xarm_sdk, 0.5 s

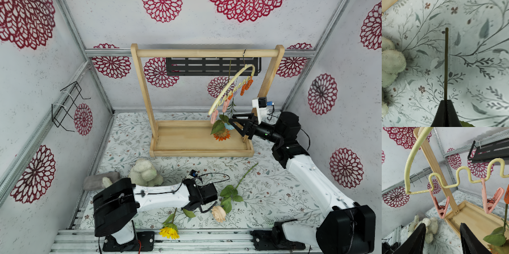R 351 -114 369, 49 87 -1, 80 -46 -39, 46. L 168 98 69, 44 24 -87, -26 -89 -38, 3. Camera -122 59 891, 64 -1 -77, -1 -100 0
right.set_servo_cartesian([350.9, -113.8, 368.9, -92.1, -66.8, -27.6])
right.set_gripper_position(425)
left.set_servo_cartesian([168.1, 98.2, 69.1, -156.5, -19.2, -24.6])
left.set_gripper_position(26)

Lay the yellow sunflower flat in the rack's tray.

right.set_servo_cartesian([350.9, -113.8, 368.6, -92.1, -66.8, -27.6])
right.set_gripper_position(428)
left.set_servo_cartesian([167.7, 96.0, 77.4, -157.3, -19.8, -24.3])
left.set_gripper_position(0)
